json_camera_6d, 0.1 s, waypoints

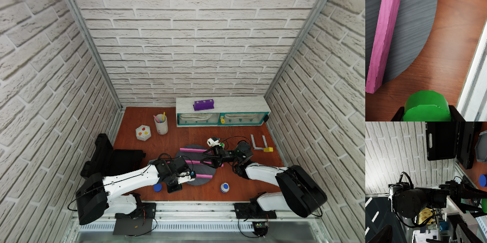R 103 178 715, -100 5 -8, -3 67 74, 68. L -28 334 773, 24 59 77, 22 74 -63, 44. Camera 879, 0 -63 -78
{"right": {"position": [0.103, 0.178, 0.715], "rotation": [-0.090, -0.739, 0.668, -0.031, 0.672, 0.740], "gripper": 0.068}, "left": {"position": [-0.028, 0.334, 0.773], "rotation": [0.946, -0.321, -0.045, 0.222, 0.743, -0.631], "gripper": 0.044}}

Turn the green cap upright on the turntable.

{"right": {"position": [0.103, 0.178, 0.715], "rotation": [-0.080, -0.738, 0.670, -0.026, 0.673, 0.739], "gripper": 0.068}, "left": {"position": [-0.040, 0.351, 0.780], "rotation": [0.964, -0.241, 0.116, 0.260, 0.744, -0.615], "gripper": 0.033}}
